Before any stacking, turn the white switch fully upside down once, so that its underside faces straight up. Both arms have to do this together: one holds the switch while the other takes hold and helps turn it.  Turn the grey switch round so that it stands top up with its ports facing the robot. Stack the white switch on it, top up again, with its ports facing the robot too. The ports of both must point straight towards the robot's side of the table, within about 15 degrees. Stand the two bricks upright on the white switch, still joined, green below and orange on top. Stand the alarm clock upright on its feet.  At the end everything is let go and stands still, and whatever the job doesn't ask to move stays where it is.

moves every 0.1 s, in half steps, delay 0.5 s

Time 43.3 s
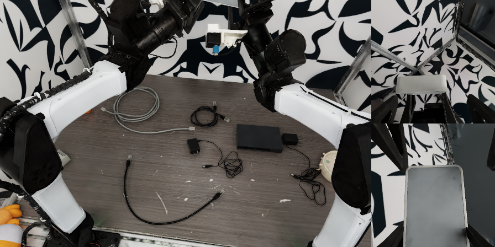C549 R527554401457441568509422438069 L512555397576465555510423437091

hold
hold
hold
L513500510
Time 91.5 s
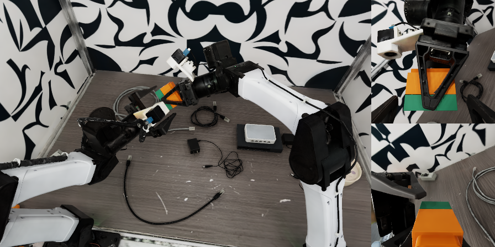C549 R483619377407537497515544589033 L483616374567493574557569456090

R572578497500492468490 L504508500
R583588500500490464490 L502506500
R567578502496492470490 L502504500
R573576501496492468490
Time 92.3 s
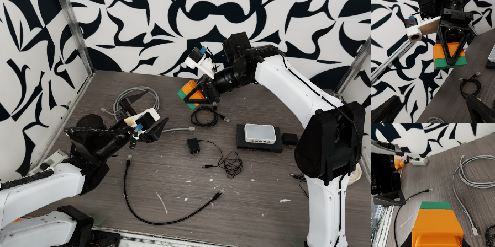C549 R501621380415552499518531593033 L479616370567492574557570456090

R576574497496490468490
R588578495496490464490
R572568495494492470490
R574568495494492468490
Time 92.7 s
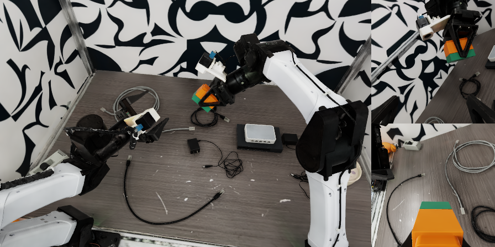C549 R512626381422563499519524595033 L479616370567492574557569456090

R578570492494490468490
R588574495496490464490
R574568493492492471490
R576570493492492469490
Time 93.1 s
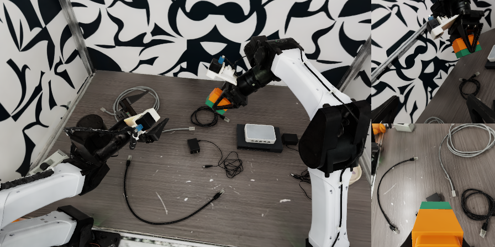C549 R523631383430572501519518597033 L479616370567492573557570456090

R579574488492492469490
R591580489492490465490
R577574486488494471490
R577568488492492469490
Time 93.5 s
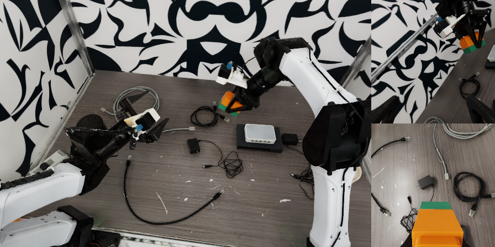C549 R534635385440580503518510598033 L479616370567492573556570456090

R579572484492490469490
R589576487492490465490
R573562487493494473490
R569564489495494474490
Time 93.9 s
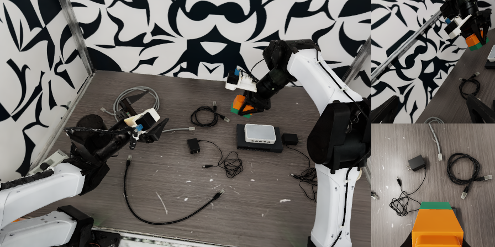C549 R545640387450587505517504598033 L479616370567492573556569456090

R563570486493492477490
R553562485493492479490
R541558487496494482490
R526560485495496489490
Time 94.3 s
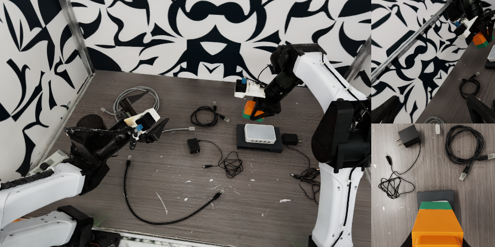C549 R555646387462592505515500599033 L479616370567492573556569455090

R518558482493498491490
R514546484493498493490
R512538486495498495490
R512536482493500495490
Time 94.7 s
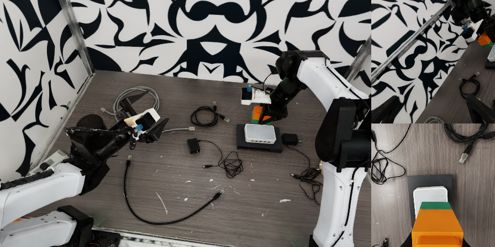C549 R563653388470595506512497599033 L479616370567492573556570456090

R511536478491500495490
R511534478491500495490
R512534480491500495490
R511536478489500495490
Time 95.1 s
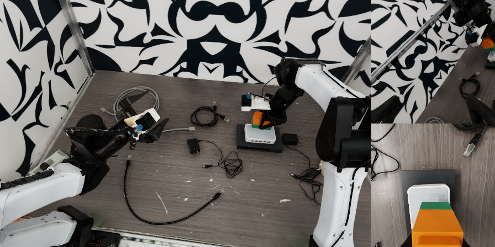C549 R565660388472596507511496599033 L479616370567492573556570456090

R511530476489500495490
R511528474487500496490
R511528472487500496490
R511526472487500496490
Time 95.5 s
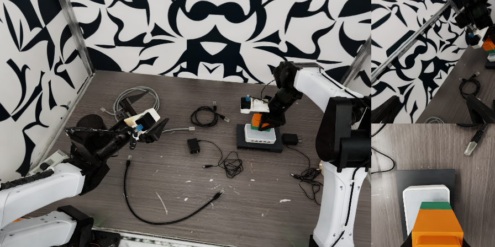C549 R565662389472596508511495599033 L479616370567492573556570456090

R511526472487500496490
R511526472487500496490
R509520477489500495490
R508514483492500497490
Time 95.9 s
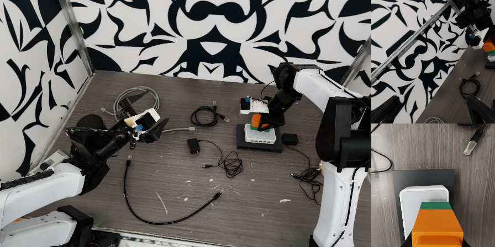C549 R565663389472596509511494599033 L479616370567492573556570456090

R504508487494500499490
R503506490
R499506492
R500504496
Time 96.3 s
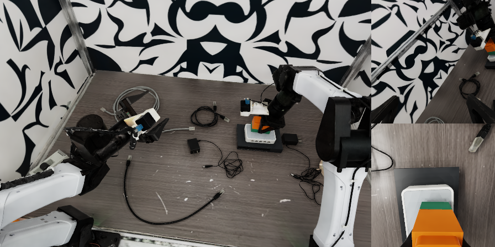C549 R565665388473596506511496599033 L479616370567492573556570456090

hold
hold
hold
hold
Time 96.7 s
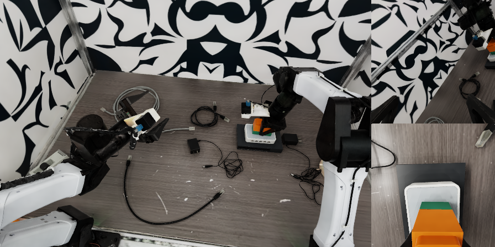C549 R566666386474597505511498599033 L479616370567492573556570456090

hold
R498502498498500500535
R498502500498500500535
R498502500500500500523
R499502504
R499502504
R499502504
R504476503
